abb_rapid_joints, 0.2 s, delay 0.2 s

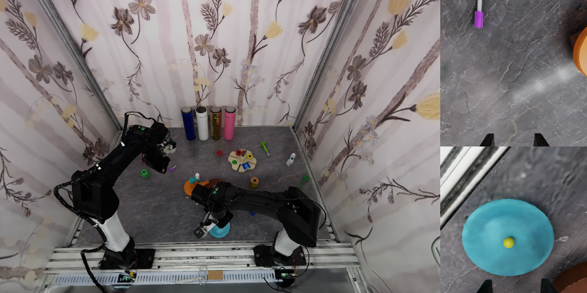R joints 62 91 63 -60 1 -73, 126 -59 76, 2 2 -100, 70 71 3, 37. L joints -17 103 96 -80 2 12, 326 196 158, 4 -3 -100, -51 -86 0, 31. Camera -141 -59 877, 64 -1 -77, -2 -100 0
T_ROB_R: MoveAbsJ [62.5,90.9,62.5,-59.5,0.5,-72.7], vmax, fine, tool0;
T_ROB_R: g_MoveTo 36.6;
T_ROB_L: MoveAbsJ [-17.2,103.3,95.9,-80.3,2.4,12.3], vmax, fine, tool0;
T_ROB_L: g_MoveTo 30.7;

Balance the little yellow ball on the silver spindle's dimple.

T_ROB_R: MoveAbsJ [62.8,91.1,62.6,-60.6,0.6,-72.8], vmax, fine, tool0;
T_ROB_R: g_MoveTo 36.3;
T_ROB_L: MoveAbsJ [-17.2,103.6,95.9,-80.3,2.4,12.3], vmax, fine, tool0;
T_ROB_L: g_MoveTo 31.5;
